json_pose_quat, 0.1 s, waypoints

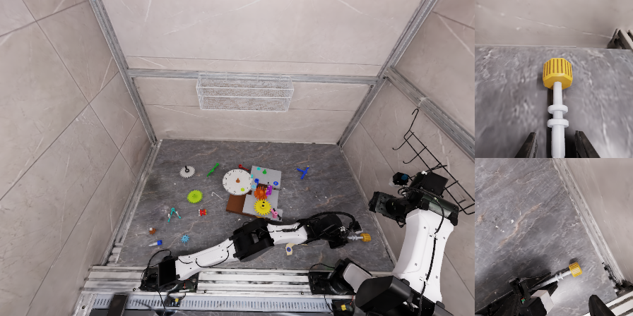R 200 -438 236, 45 -22 -87, -42 -91 1, 61. L 169 -410 16, 1 -90 -43, -100 -1 0, 34. Camera -119 83 849, 65 -1 -76, 1 -100 3
{"right": {"position": [0.200, -0.438, 0.236], "rotation": [0.060, 0.944, -0.205, 0.250], "gripper": 0.061}, "left": {"position": [0.169, -0.410, 0.016], "rotation": [0.377, 0.601, -0.593, 0.381], "gripper": 0.034}}

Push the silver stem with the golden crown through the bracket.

{"right": {"position": [0.200, -0.437, 0.235], "rotation": [0.059, 0.945, -0.206, 0.248]}, "left": {"position": [0.169, -0.410, 0.017], "rotation": [0.379, 0.602, -0.591, 0.380], "gripper": 0.030}}
